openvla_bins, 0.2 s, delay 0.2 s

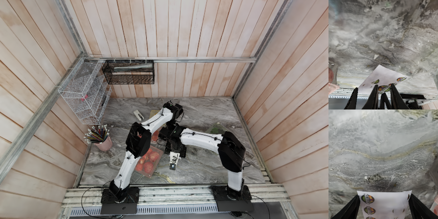R 66 277 853, 1 64 77, -98 -16 14, 75. L 61 186 893, 16 80 58, 92 -33 20, 18. Camera 901, 0 -64 -77

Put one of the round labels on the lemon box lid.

128 128 128 128 128 128 197 127 127 129 128 127 127 33
